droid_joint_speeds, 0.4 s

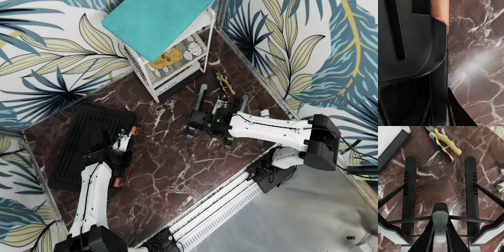R joints 34 94 65 -58 29 84, 286 -203 103, 30 -37 -88, -76 -65 1, 21. L joints -14 112 77 -45 3 32, 380 199 42, 14 -11 -98, -72 -69 -2, 22. Camera 177 24 814, 20 -16 -97, -56 -83 2

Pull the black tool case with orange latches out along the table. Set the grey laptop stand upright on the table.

[0.00, 0.12, -0.17, 0.26, 0.00, 0.06, 0.82, -0.22, -0.09, -0.13, 0.07, -0.08, -0.40, 0.80]
